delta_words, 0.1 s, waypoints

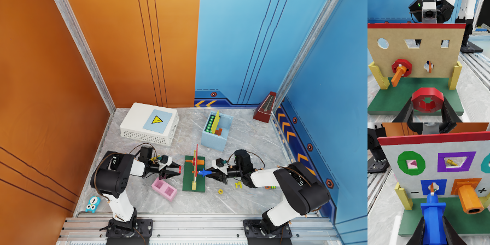R 120 813 350, -95 31 6, 7 1 100, 24. L -31 810 366, 99 13 -8, -8 0 -100, 37. Camera 900, 0 77 64, 100 0 0

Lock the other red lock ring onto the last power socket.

R left 10 up 2 away 4 tipaway 0 close 24 L right 0 tipaway 0 close 37
